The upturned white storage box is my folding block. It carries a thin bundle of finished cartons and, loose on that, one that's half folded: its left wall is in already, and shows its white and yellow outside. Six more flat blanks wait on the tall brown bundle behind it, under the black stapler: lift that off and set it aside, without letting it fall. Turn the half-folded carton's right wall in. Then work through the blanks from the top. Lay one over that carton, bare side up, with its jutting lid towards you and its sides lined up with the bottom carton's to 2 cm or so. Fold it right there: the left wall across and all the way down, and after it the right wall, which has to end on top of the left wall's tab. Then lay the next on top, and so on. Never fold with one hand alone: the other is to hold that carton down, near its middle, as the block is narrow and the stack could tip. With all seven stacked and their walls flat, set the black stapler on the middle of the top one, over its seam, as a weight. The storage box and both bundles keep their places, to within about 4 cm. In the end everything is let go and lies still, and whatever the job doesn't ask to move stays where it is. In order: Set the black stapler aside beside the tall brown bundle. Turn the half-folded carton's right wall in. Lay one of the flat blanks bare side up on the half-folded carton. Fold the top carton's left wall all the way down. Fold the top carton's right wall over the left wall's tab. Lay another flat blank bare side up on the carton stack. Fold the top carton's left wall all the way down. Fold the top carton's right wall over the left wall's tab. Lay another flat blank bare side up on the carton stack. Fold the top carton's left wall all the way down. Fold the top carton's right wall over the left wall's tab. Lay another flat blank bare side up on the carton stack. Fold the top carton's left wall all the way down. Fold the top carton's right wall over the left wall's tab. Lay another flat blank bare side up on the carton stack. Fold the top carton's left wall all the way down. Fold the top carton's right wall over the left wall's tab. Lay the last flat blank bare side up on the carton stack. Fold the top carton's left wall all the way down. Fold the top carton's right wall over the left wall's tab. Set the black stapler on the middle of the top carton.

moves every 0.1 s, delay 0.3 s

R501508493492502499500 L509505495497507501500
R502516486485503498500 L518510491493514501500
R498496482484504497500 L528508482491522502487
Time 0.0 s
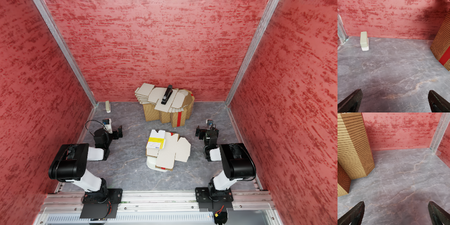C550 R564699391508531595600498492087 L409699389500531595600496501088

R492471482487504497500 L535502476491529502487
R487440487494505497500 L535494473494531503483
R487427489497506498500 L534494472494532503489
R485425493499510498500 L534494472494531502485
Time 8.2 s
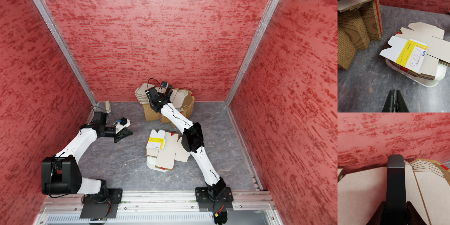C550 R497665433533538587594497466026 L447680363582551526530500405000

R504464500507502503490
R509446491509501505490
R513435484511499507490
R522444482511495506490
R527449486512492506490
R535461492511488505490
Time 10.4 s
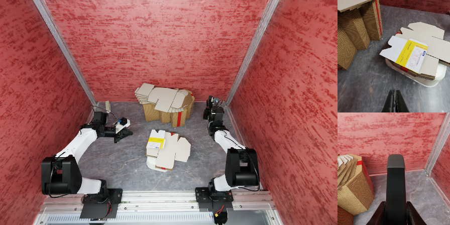C550 R568671409510529595599499490026 L447680363582551526530500405000

R492541507509497502490
R492528507509497502490
R492519508508497502490
R493514507507497502490
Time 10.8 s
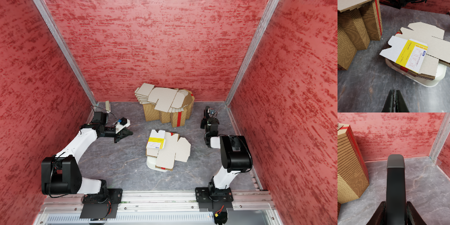C550 R568695407510532594600499490026 L447680363582551526530500405000

R493515507505497502490
R493521502500497502490
R493526498496497502490
R493520498497497502490
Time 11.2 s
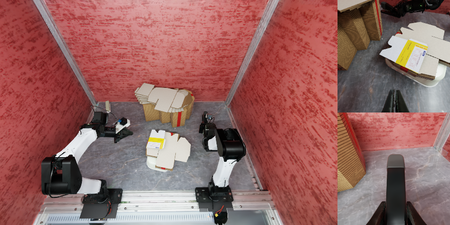C550 R568706407509533594600499491026 L447680363582551526530500405000

R493515499498497502490
R493511501499497502490
R493509501500497502490
R493507502500497502533
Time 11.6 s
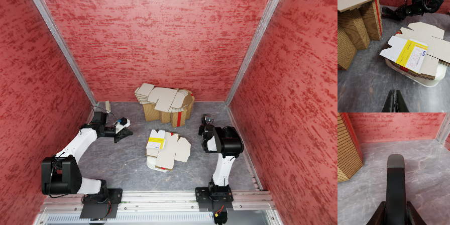C550 R568712406509537592600498491026 L447680363582551526530500405000

R493506502500497502533
R494507502500497502523
R494509501499498502500
R494509501499498502500
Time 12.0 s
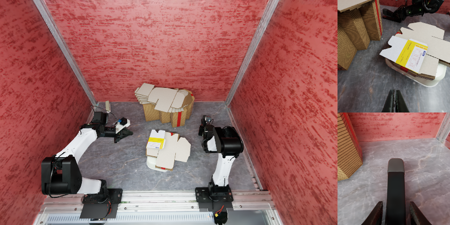C550 R568712405509537592600498491046 L447680363582551526530500405000

R494510501498498502500
R494510501498498502500
R496510500498498502500
R497507501
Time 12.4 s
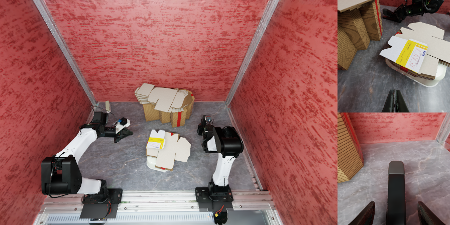C550 R567712406509536593600498491057 L447680363582551526530500405000

R498502501
R499499502
R500498502
hold
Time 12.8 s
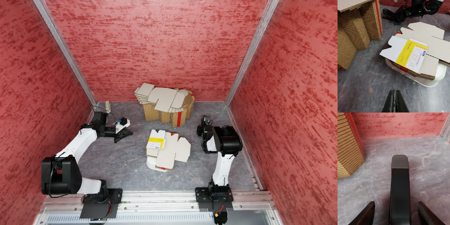C550 R566715405507538592600499493057 L447680363582551526530500405000

hold
hold
hold
hold
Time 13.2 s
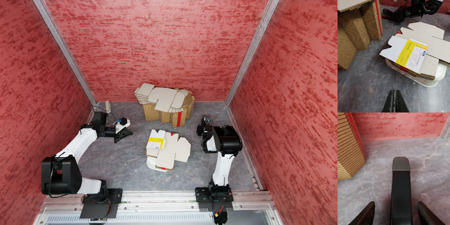C550 R566714406506538592600500493057 L447680363582551526530500405000

hold
R501504492495500500500 L503501505499497501500
R501507486490500500500 L506501511499493502500
R496496475486499503500 L518503510499492503500
R491481466484497507500 L527505508499490504500
R480475449481494520490 L535508502498491504500
R471485435477490531490 L536509502498491505500
R468503422471488539483 L536510502499491505500
